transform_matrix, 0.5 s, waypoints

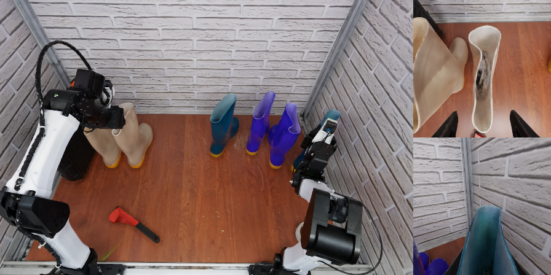R 427 -485 259, 86 -51 5, -51 -86 1, 39. L 412 249 310, 53 -4 -85, -3 -100 3, 59. Camera -114 -58 892, 62 -1 -78, 0 -100 1
right matrix: -0.035 -0.511 0.859 0.427 0.031 -0.859 -0.510 -0.485 0.999 0.009 0.046 0.259; gripper: 0.039
left matrix: 0.846 -0.026 0.533 0.412 -0.006 -0.999 -0.040 0.249 0.533 0.031 -0.845 0.310; gripper: 0.059

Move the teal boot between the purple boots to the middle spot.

right matrix: -0.100 -0.511 0.854 0.421 0.062 -0.860 -0.507 -0.482 0.993 0.002 0.117 0.289; gripper: 0.000
left matrix: 0.879 0.242 0.410 0.337 0.250 -0.968 0.035 0.233 0.405 0.072 -0.912 0.285; gripper: 0.058
